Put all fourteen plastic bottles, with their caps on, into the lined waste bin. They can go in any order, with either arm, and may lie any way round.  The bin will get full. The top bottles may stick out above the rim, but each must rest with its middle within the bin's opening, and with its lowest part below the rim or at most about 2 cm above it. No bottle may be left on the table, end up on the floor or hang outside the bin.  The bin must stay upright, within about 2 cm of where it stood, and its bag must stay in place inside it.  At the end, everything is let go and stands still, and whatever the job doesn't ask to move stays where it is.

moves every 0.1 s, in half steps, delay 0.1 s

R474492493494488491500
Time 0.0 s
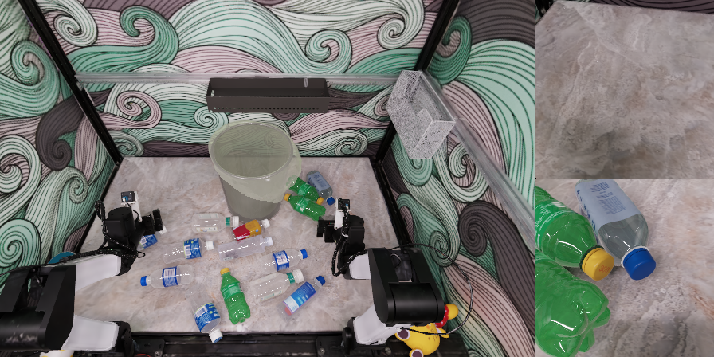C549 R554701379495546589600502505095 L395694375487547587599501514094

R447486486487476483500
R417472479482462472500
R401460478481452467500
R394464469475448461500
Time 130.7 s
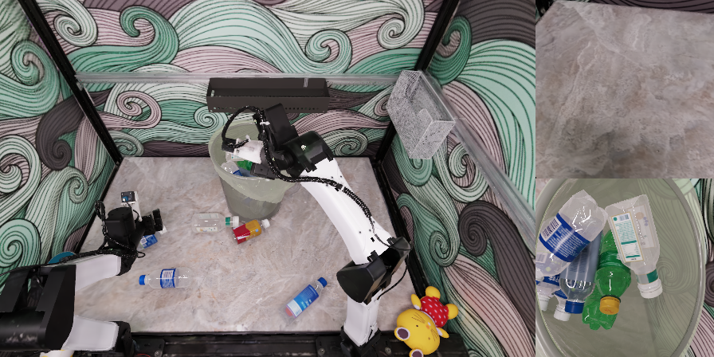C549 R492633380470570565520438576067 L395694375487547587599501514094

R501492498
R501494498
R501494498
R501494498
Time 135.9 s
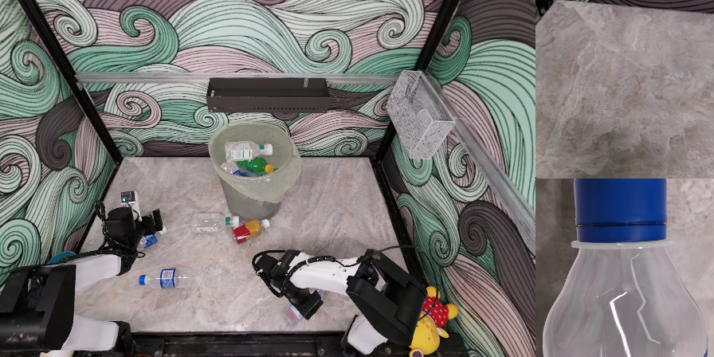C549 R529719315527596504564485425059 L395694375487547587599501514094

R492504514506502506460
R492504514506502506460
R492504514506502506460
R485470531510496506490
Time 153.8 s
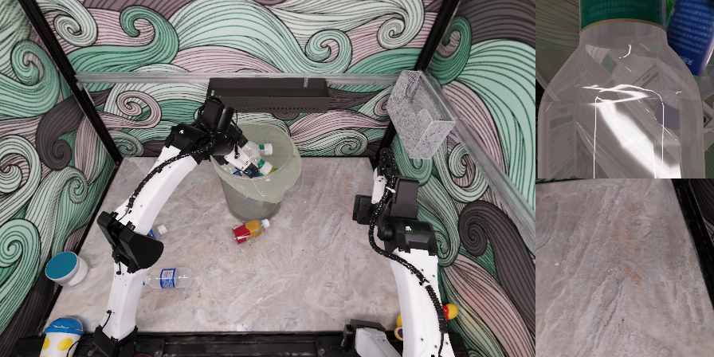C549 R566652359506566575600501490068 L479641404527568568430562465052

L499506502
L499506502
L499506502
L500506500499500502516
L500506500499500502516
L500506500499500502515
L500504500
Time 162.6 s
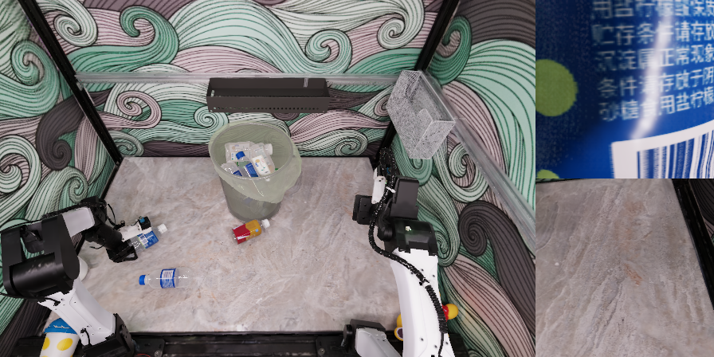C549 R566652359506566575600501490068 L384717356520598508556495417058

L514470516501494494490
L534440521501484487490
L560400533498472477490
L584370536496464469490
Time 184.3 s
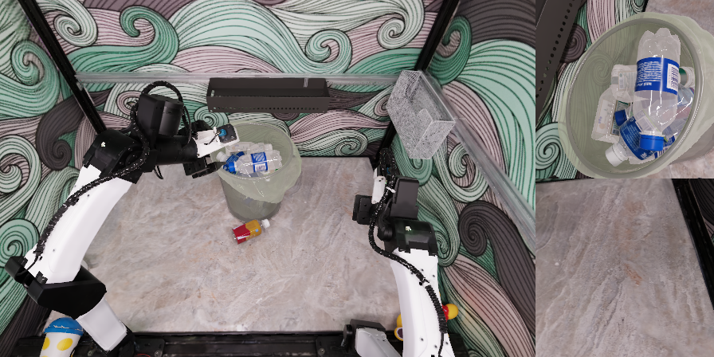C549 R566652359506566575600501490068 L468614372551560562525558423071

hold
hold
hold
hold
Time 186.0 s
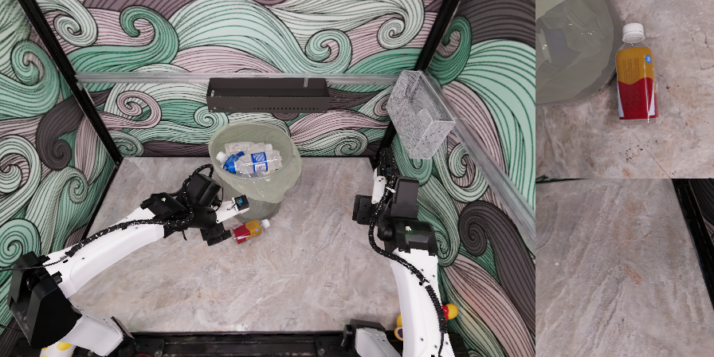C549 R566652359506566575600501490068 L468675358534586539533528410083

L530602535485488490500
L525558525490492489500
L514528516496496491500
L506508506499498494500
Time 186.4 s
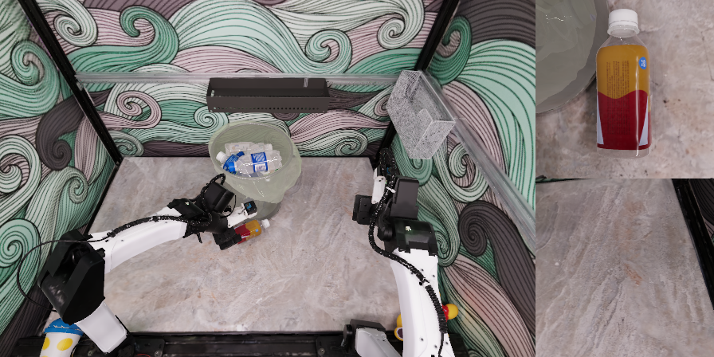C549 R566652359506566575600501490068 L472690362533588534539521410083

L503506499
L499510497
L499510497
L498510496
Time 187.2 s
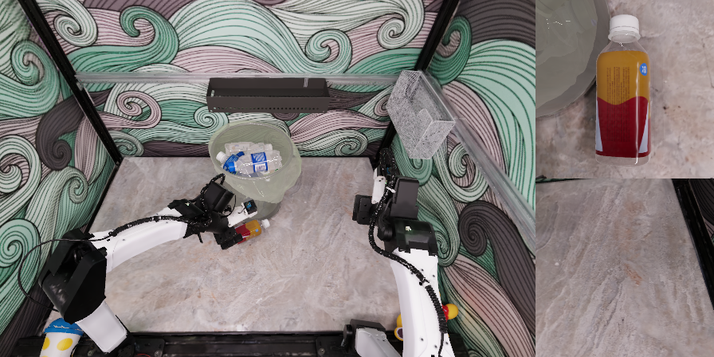C549 R566652359506566575600501490068 L472691363535587534540519410083

hold
hold
L509544515500500500489
L520586532500500500489
L523614538500500500494
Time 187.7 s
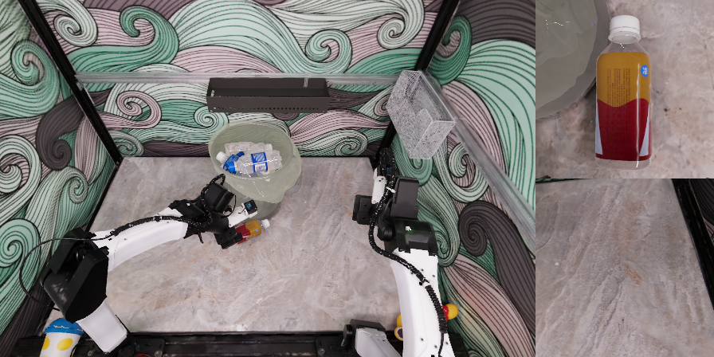C549 R566652359506566575600501490068 L473694364535587534540519410076

L521612539
L519578538506500494500
L522550537510502492500
L519526530510502492500
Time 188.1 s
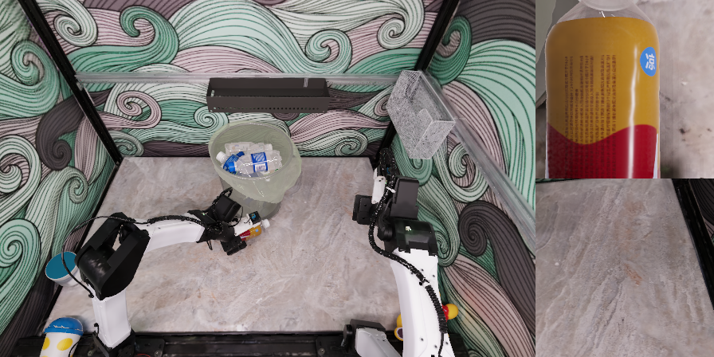C549 R566652359506566575600501490068 L474714367532590531540516410073

L515516521509502494500
L510508511507502497460
L504510505503502499460
L502508501501502503460
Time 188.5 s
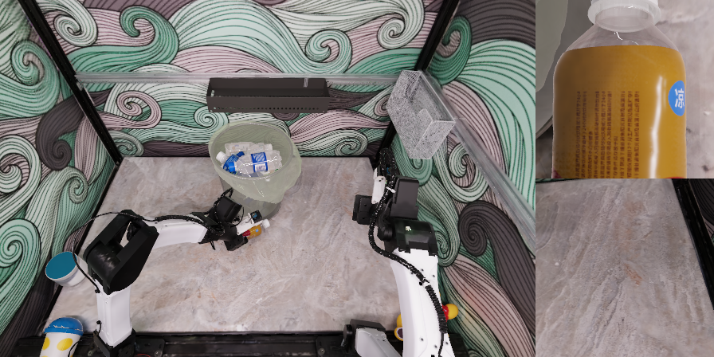C549 R566652359506566575600501490068 L476716370536587534541518411052

L500508500501502503460
L498506499501502503460
L498506499501502503460
L493470484505506503490
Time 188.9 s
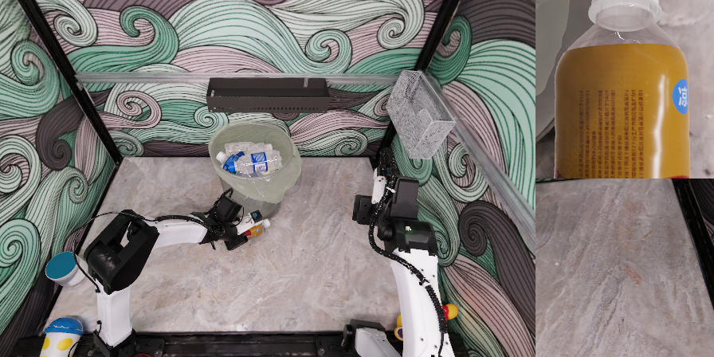C549 R566652359506566575600501490068 L476716371536587535541518411049

L489432472510510504490
L480384457514514504490
L479338454522518502490
L482308453529520499490
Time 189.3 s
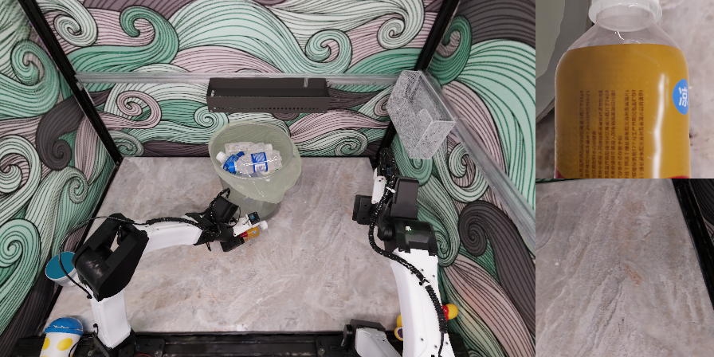C549 R566652359506566575600501490068 L474709367536587535537521410049

L478310449529522502490
L472320447526522504490
L469320452525522506490
L469310462527522505490
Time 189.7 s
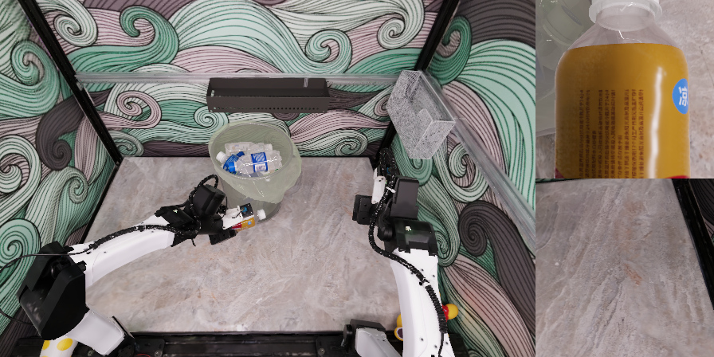C549 R566652359506566575600501490068 L471681361542580543528534410049

L466306467530522505490
L463310484531518507490
L458316500531516510490
L459340536531510515490
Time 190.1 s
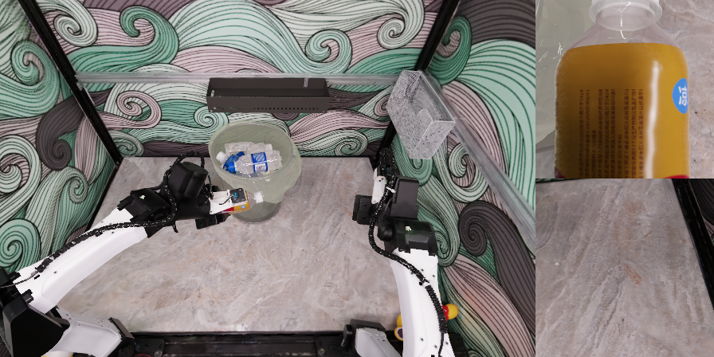C549 R566652359506566575600501490068 L469651359547572551519549415049

L463364564531506519490
L474414587526502523490
L479446598522500525490
L482468597520498524490
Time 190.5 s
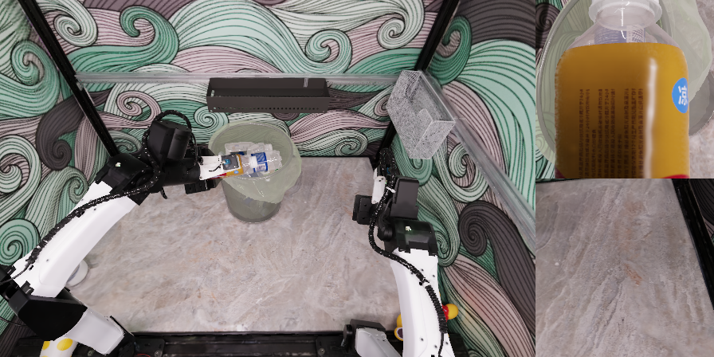C549 R566652359506566575600501490068 L466629372545565561514563423049

L485470596521498523490
L487476589522496521490
L489478585522496518490
L491484582522496518490
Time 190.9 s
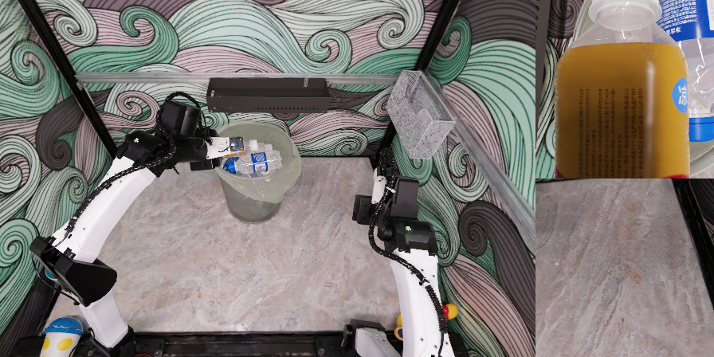C549 R566652359506566575600501490068 L466629389536565567507570429049

L492486580522496518490
L493492576522496518490
L494494574522496518490
L497494573523498519490
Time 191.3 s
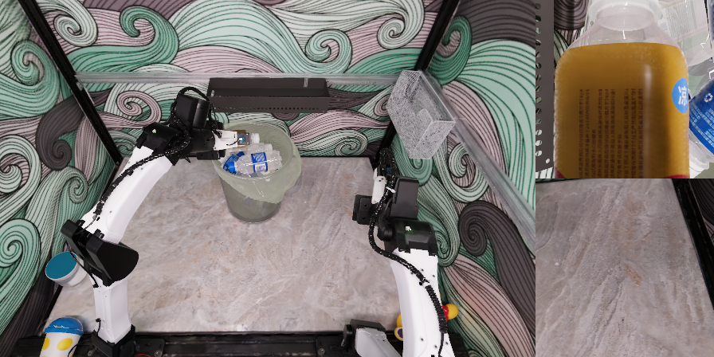C549 R566652359506566575600501490068 L467632402530564571499574433049

L498494574523498519490
L500498568523500524490
L500504564522502525490
L499510551520504529490
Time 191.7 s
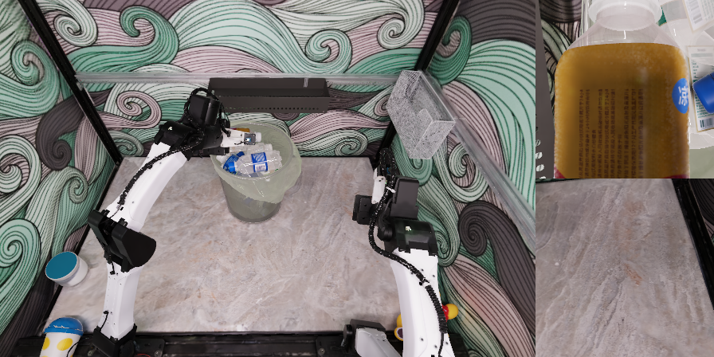C549 R566652359506566575600501490068 L469638413523563574489577438049

L501512540519506530490
L499494528518504521490
L499474516517502511490
L500464507514500504490
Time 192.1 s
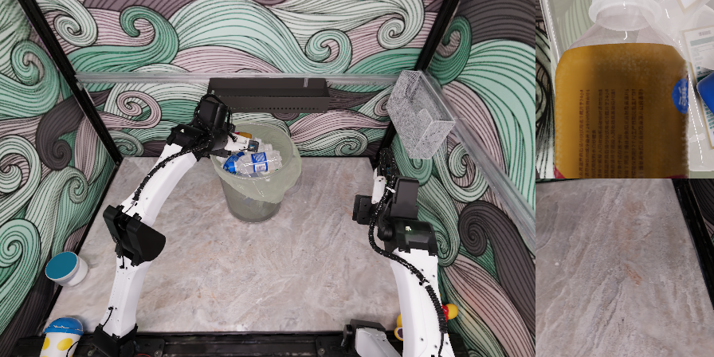C549 R566652359506566575600501490068 L469645418517563576476577441049

L502466504512498500490
L501468503508498498490
L501470503508498498490
L500476500507498497490
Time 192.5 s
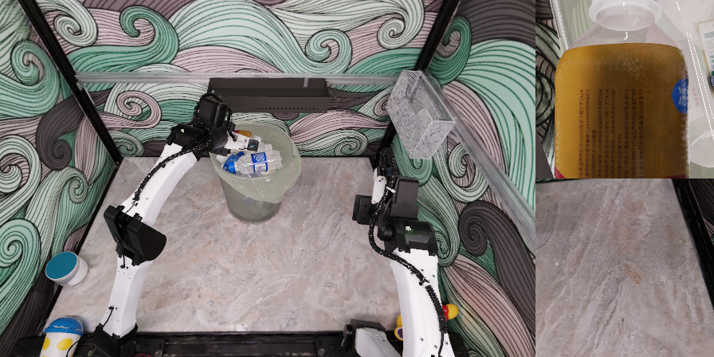C549 R566652359506566575600501490068 L469643420516561578475579444049

L499490497
L499494497
L499490497
L499490497
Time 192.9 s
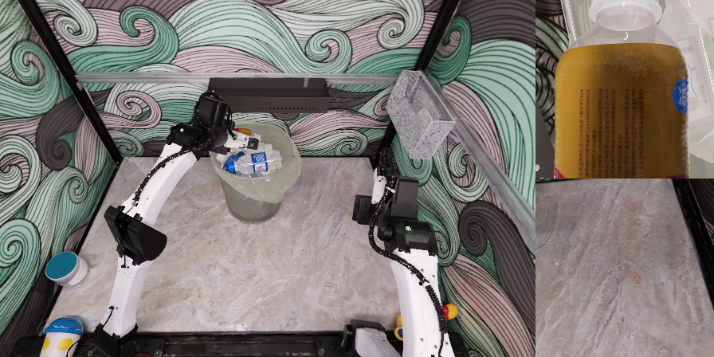C549 R566652359506566575600501490068 L469642420515560579475579444049

L499488497
L500486496
L500480496
L500482496
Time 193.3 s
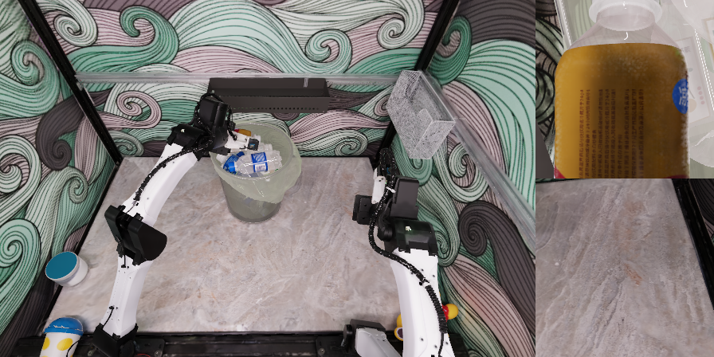C549 R566652359506566575600501490068 L469643420515560578475579444049

L500484496
L500486496
L499492497
hold
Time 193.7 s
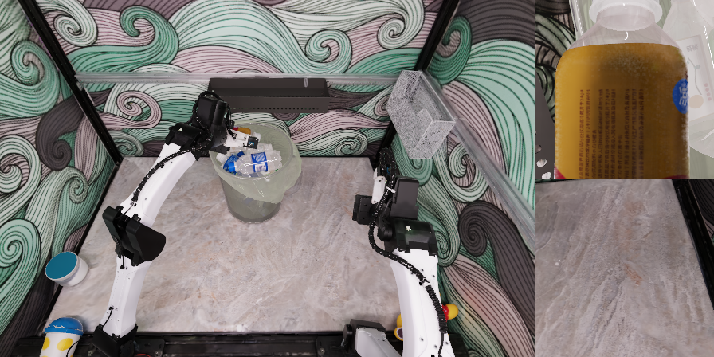C549 R566652359506566575600501490068 L468640420516559579476580445049

L502506501
L502508501
L502508501
L502508501
L502508501
L502508501
L502508501
L502508501
L502508501497500501516
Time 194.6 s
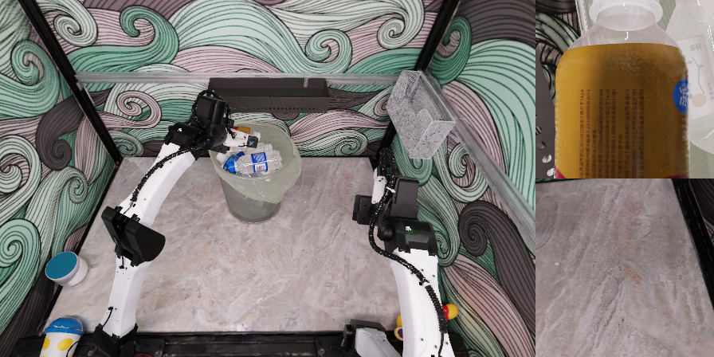C549 R566652359506566575600501490068 L468640419516558580477580445049

L502508501499500502516
L502506501499500502515
L502510501
L502510501
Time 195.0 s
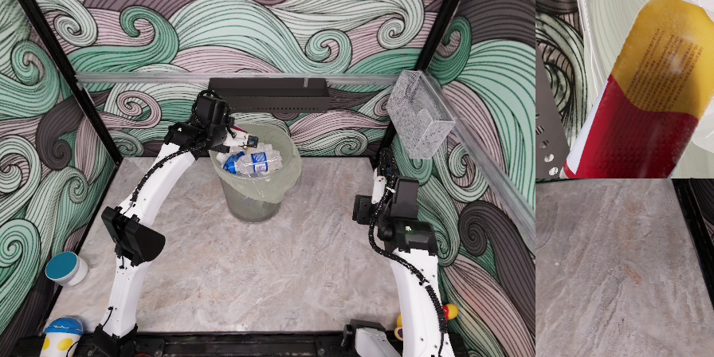C549 R566652359506566575600501491068 L469639419516558580477581446064

L499510502
L499494483490498482500
L499478464484496464500
L491438428481494451500
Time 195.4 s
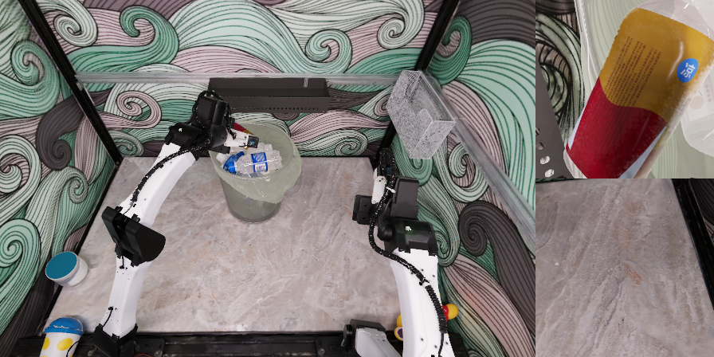C549 R566652359506566575600501491068 L469640419517559579479580444064

L484398393481496443500
L478364361482502442500
L476356341480506445500
L478388343471510449500
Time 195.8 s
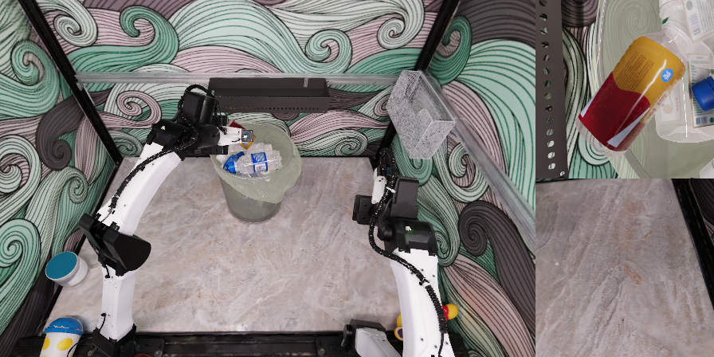C549 R566652359506566575600501491068 L467629405530561573499577436064

L480424354460514454500
L488470403465512469500
L491494443474508481500
L493506465482504491500
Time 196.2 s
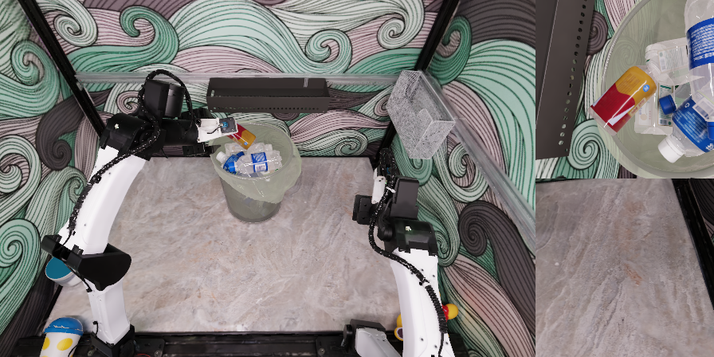C549 R566652359506566575600501491068 L465616388546561565511569428064

L493504477489502495500
L492498483493502496500
L492494486
L493492489
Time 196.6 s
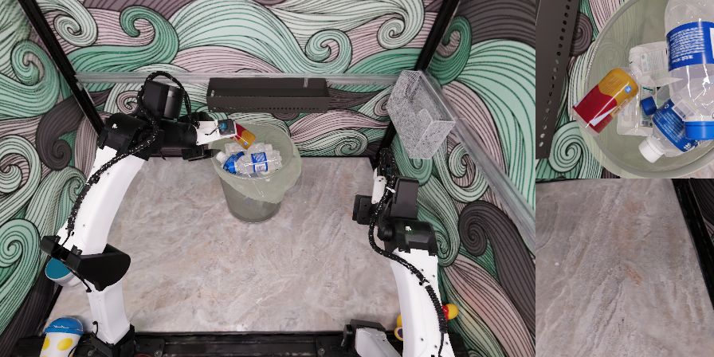C549 R566652359506566575600501491068 L465617386548563561512564424064

L494490491
L495490492
L498492496
L498494499
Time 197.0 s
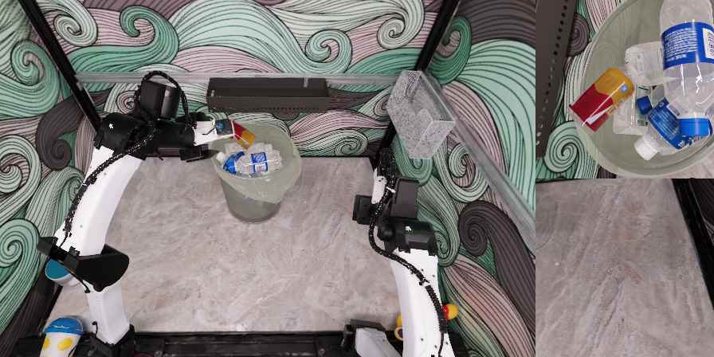C549 R566652359506566575600501491068 L464617384549563560512563423064

hold
L500504504
L500504504
L500504504
L502504504
L502504504
L502504504
L502502504
L502502504
L474510496493486496500
L448520489486470489500
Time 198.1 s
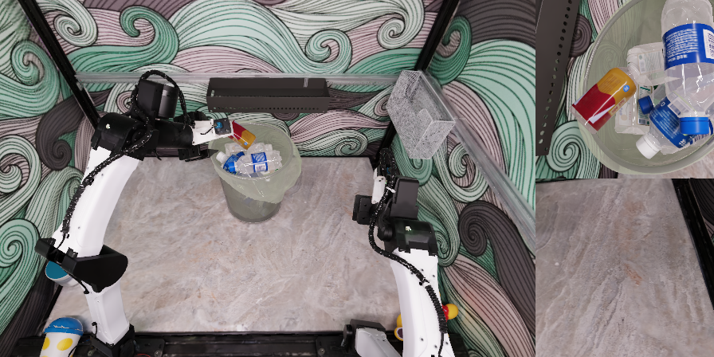C549 R566652359506566575600501491068 L464616384549563560513563423064

L409528476480450478509
L384512470486436470509
L368506462491424461509
L361510463493416458505
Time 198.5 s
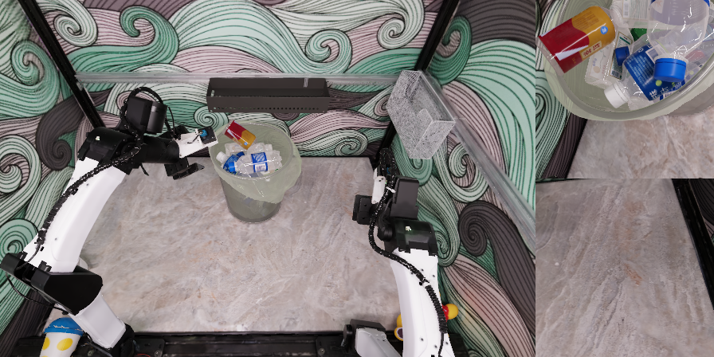C549 R566652359506566575600501491068 L449626378539570560534549420073

L355530461494410454507
L352542462495406452505
L350552461496404450507
L351550459500404451505
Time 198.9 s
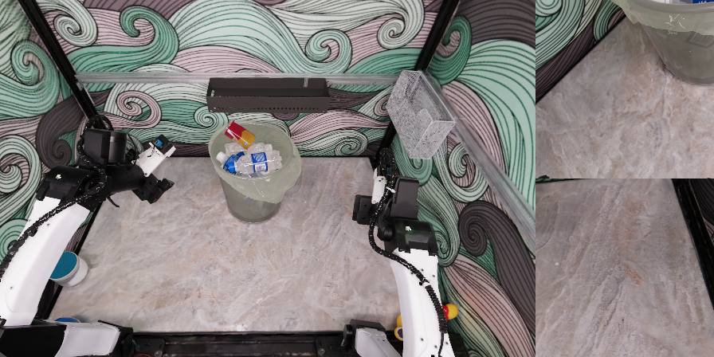C549 R566652359506566575600501491068 L425636367523569568575532442082

L358550459502406452507
L364550458504408455505
L383544465505418461507
L397540469505428465500
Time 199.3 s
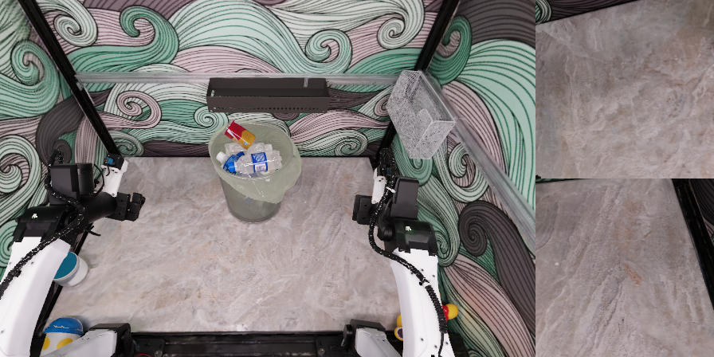C549 R566652359506566575600501491068 L402648357503569572598511485090

L437520484507452478500
L469504497507474488500
L491490506508490495500
L496490507507494500500
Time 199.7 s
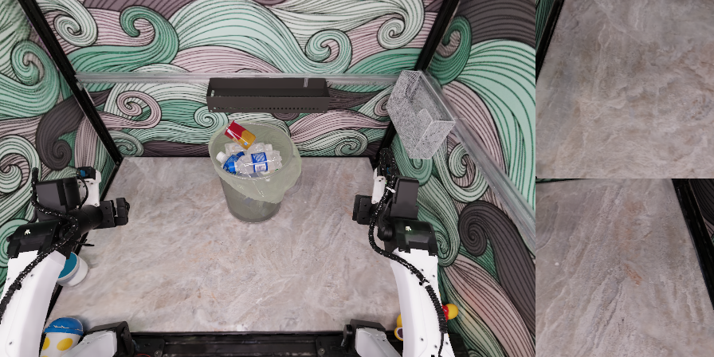C549 R566652359506566575600501491068 L392653353493569572600500509093

L497492505504496500500
L498492503
L496494502
L497494501
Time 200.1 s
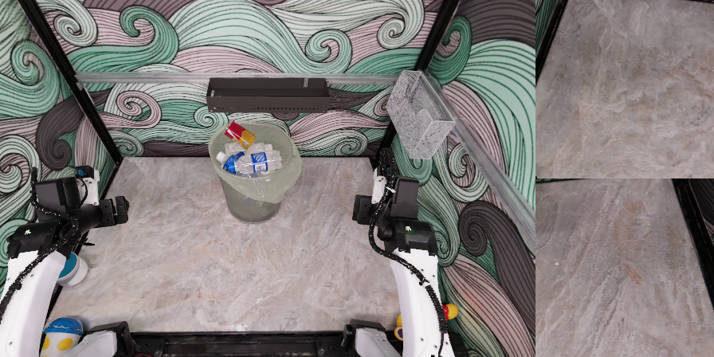C549 R566652359506566575600501491068 L392652353493568573599499511093

L497496501
hold
hold
hold
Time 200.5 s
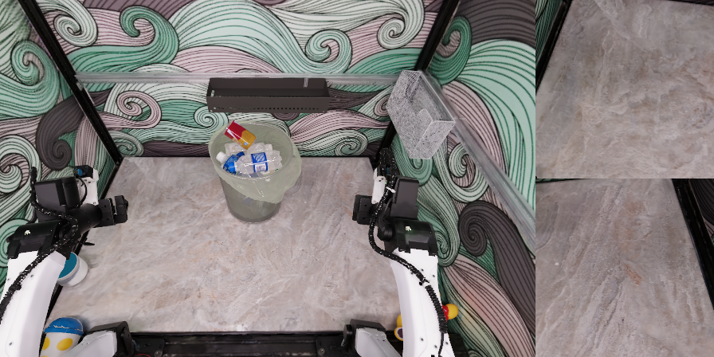C549 R566652359506566575600501491068 L392652353492567573599499512093

hold
hold
hold
hold
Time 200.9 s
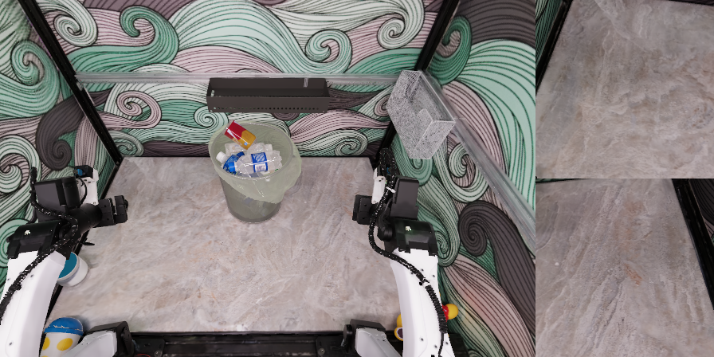C549 R566652359506566575600501491068 L392652353492567573599499512093

hold
hold
hold
hold
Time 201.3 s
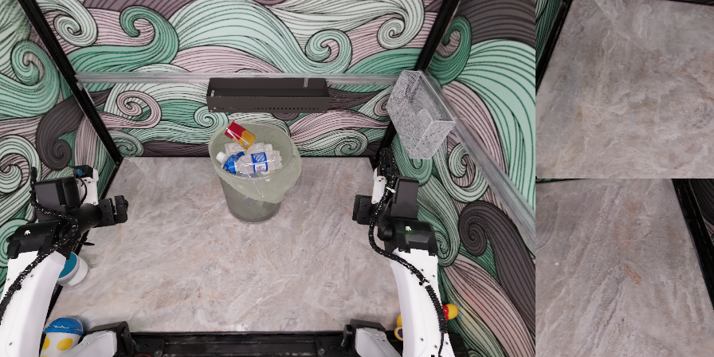C549 R566652359506566575600501491068 L392652353492567573599499512093

hold
hold
hold
hold
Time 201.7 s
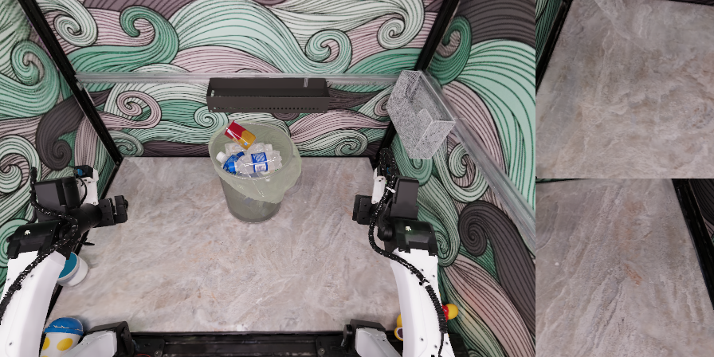C549 R566652359506566575600501491068 L392652353492567573599499512093

done
